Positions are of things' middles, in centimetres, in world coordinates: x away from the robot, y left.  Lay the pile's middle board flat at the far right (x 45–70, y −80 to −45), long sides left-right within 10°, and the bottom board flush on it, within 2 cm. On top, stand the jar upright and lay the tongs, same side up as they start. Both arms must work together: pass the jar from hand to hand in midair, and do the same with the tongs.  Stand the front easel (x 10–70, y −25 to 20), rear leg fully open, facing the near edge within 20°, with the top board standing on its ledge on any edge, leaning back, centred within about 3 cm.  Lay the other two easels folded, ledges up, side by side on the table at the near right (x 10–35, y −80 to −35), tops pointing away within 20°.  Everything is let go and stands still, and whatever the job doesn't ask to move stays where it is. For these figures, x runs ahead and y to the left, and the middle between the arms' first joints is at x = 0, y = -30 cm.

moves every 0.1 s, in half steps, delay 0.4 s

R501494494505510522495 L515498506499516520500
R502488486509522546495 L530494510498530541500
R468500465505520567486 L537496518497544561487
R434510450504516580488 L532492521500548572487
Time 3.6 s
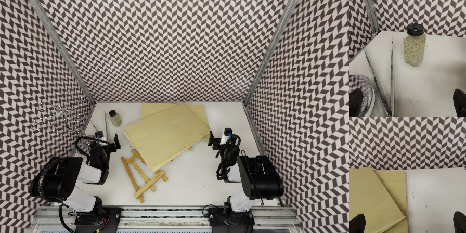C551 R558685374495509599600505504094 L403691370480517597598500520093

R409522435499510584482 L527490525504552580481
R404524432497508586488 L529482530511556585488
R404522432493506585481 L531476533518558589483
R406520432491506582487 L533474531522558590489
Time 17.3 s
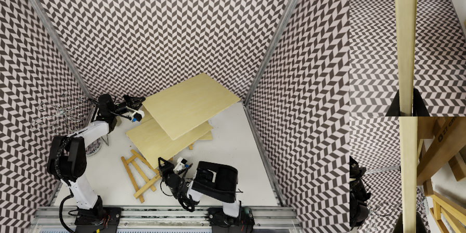C551 R477695337450513586496599483009 L459648399586501551500600499009

R501422504520506520492
R501422504520506520492
R501426504520506520492
R500436502518504517493
R499442504517502515492
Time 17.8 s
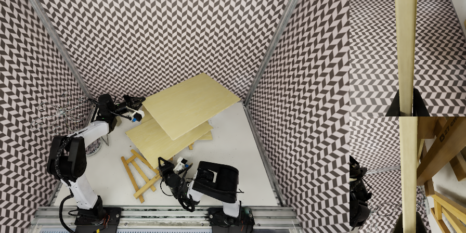C551 R477694337451512586495599484009 L459648399586501551500600499009

R495442503517500515492
R494448500515498514492
R494454500513498514493
R494464500509498513492
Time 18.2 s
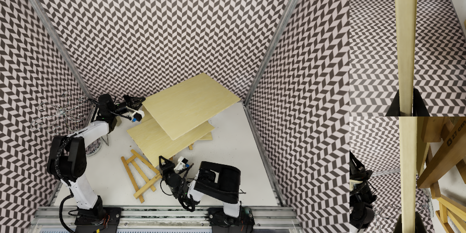C551 R479691338453510588493599485008 L459648399586501551500600499009

R494472499506498510492
R494482499504498507493
R496490499
R496496499
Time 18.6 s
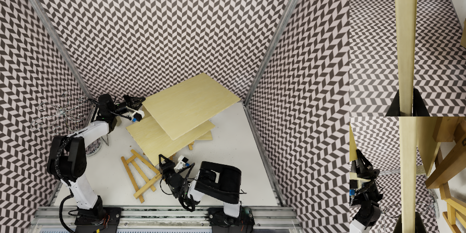C551 R479687338453504588490599490008 L459648399586501551500600499009

R496504499
R496506499
R496506499
R496508499
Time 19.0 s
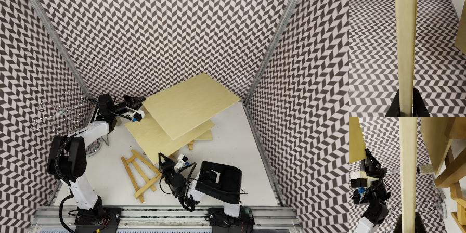C551 R478684339453500588486599493008 L459648399586501551500600499009

R498508500
R498508500
R498508500
R498508500
R508514508495502495493
R516520517494506492493
R540524537492514490493
R562520557492522490493
R581518570492528490493
R593516573492532490493
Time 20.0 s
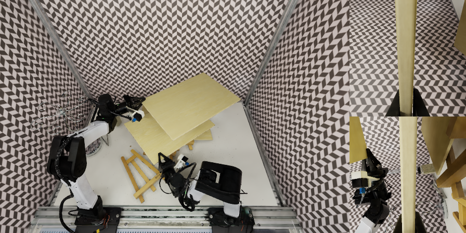C551 R478685339453501588488599492008 L459648399586501551500600499009

R596518570490530489493
R592522567488530489492
R590522567488528489493
R586522566488526489493
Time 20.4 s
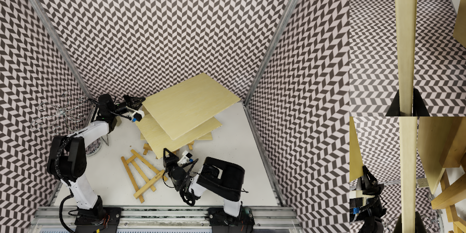C551 R488687350465505594491599491008 L459648399586501551500600499009

R586518567488526491493
R583508569489526493493
R583502571491526496492
R585498571493526496493
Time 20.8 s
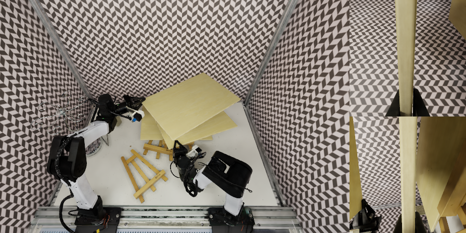C551 R503690362482511598495599488008 L459648399586501551500600499009

R587500572491526496493
R587502570491526494493
R583498571493526496493
R577494569497526497493
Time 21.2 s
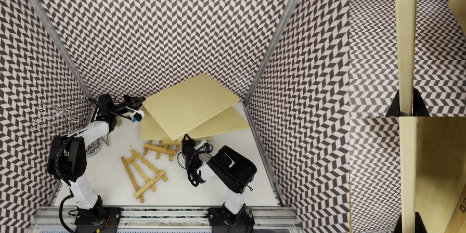C551 R517692374496517598497598483008 L459648399586501551500600499009

R560504557498522500493
R545516542498516500493
R526534519495510497493
R515544508495506497493
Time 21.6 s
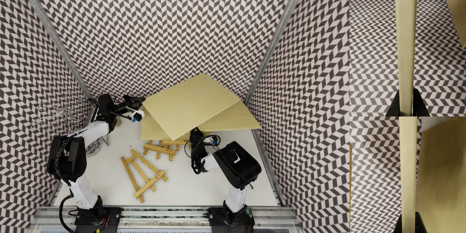C551 R530689386511519598495598482008 L459648399586501551500600499009

R508540502
R508530502500504500493
R510514501
R510502501506506501493
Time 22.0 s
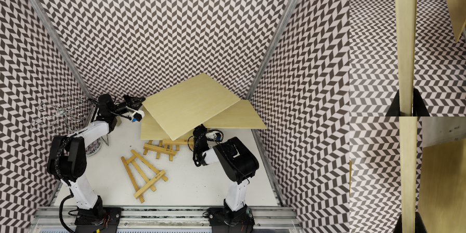C551 R535693391516521596495598479008 L459648399586501551500600499009

R512500501504506501493
R513500499504506501493
R514524493492506498509
R514546487480504497500
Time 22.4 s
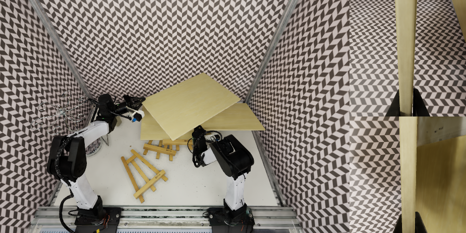C551 R534698391515523596496597477008 L459648399586501551500600499009

R513566481466504495516
R515584475454504494516
R515584473447502497515
R516572471446504501506
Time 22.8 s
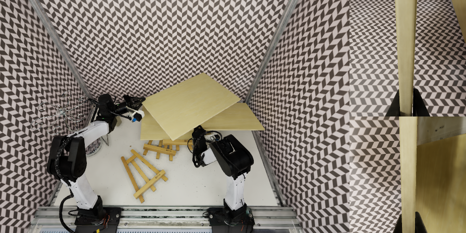C551 R534698391515524596496597477009 L459648399586501551500600499009

R515544481453506505507
R515526489459508506505
R516518486469510507505
R518516478474510506500
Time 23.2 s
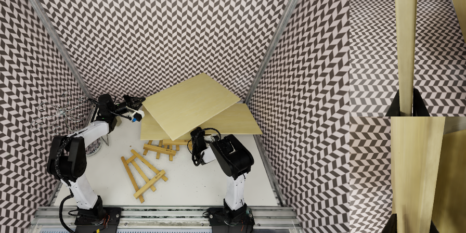C551 R534706390514540591501591460028 L459648399586501551500600499009

R519524457478510505500
R517524449483510504500
R518524439485510502500
R520532429484510500500
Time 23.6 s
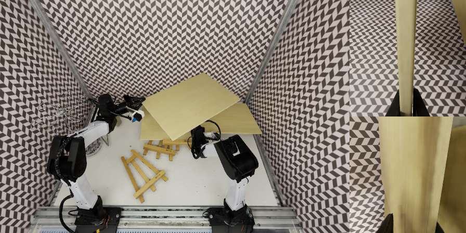C551 R534705391513549586499587450034 L459648399586501551500600499009

R518532428482510499500
R517524434484510498500
R518512445488510499500
R520504454490512499500
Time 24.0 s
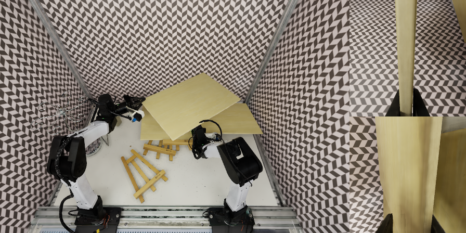C551 R535704387513552585498585448034 L459648399586501551500600499009

R521510460490512499500
R521528458486512498500
R523544458483510496500
R525550459481510495500
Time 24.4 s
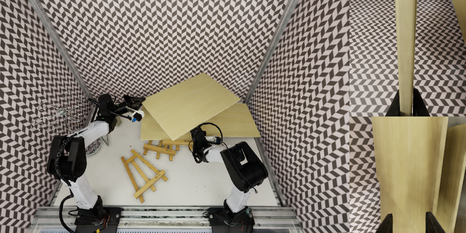C551 R534701383512551585497586449035 L459648399586501551500600499009

R524550461481510495500
R524546463481510495500
R524546463481510495500
R524546463481510495500
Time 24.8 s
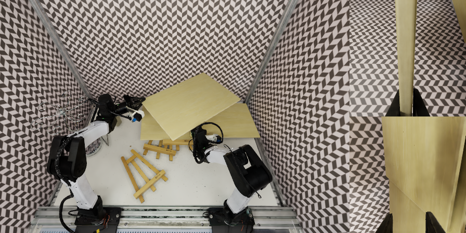C551 R533698382511549586496587451035 L459648399586501551500600499009

R521542468483510496500
R514532477486506497500
R508520485492504498500
R504512491
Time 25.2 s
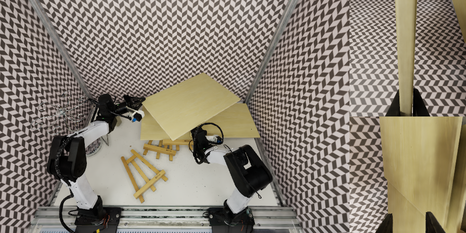C551 R534700381513551585496586449035 L459648399586501551500600499009

R501506496
hold
hold
hold
